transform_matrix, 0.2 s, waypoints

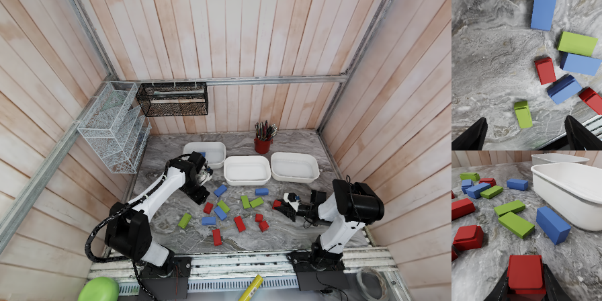R 238 -193 26, 39 87 -29, 91 -41 -2, 31. L 253 182 127, 6 -5 -100, -65 -76 0, 82. Camera -121 48 897, 63 0 -78, -3 -100 -2
right matrix: 0.136 0.911 0.388 0.238 0.260 -0.411 0.874 -0.193 0.956 -0.018 -0.293 0.026; gripper: 0.031
left matrix: 0.760 -0.647 0.056 0.253 -0.645 -0.762 -0.053 0.182 0.078 0.004 -0.997 0.127; gripper: 0.082

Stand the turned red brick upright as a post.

right gripper: 0.000
left matrix: 0.760 -0.647 0.057 0.253 -0.645 -0.762 -0.054 0.182 0.078 0.004 -0.997 0.127; gripper: 0.083
